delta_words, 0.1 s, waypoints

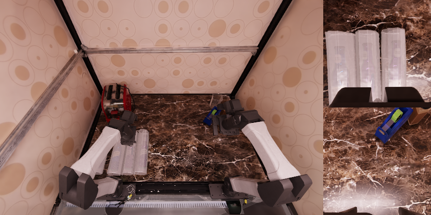R 327 672 366, 0 91 41, 100 0 0, 74. L -174 742 336, 3 96 29, 100 -3 -2, 0. Camera 876, 0 77 64, 100 0 0

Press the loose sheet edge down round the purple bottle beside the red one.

R left 1 tipaway 0 close 1 L right 8 down 55 near 6 ccw 1 tipleft 2
